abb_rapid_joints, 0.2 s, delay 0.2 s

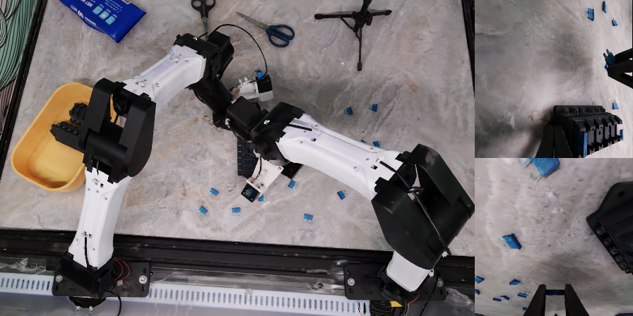R joints 48 109 75 -58 15 -93, 258 -84 45, 19 -20 -96, 63 77 -3, 17. L joints -27 140 108 -67 45 49, 331 0 19, -41 -57 -71, -81 -12 57, 0. Camera -2 -5 845, 31 3 -95, 1 -100 -3
T_ROB_R: MoveAbsJ [47.7,108.6,74.9,-57.8,15.3,-92.7], vmax, fine, tool0;
T_ROB_R: g_MoveTo 17.3;
T_ROB_L: MoveAbsJ [-27.1,140.0,108.3,-67.3,44.6,48.5], vmax, fine, tool0;
T_ROB_L: g_MoveTo 0.0;

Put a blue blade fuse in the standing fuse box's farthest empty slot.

T_ROB_R: MoveAbsJ [46.2,99.3,72.5,-55.6,11.6,-82.0], vmax, fine, tool0;
T_ROB_R: g_MoveTo 2.5;
T_ROB_L: MoveAbsJ [-26.9,141.5,107.8,-66.4,41.1,48.7], vmax, fine, tool0;
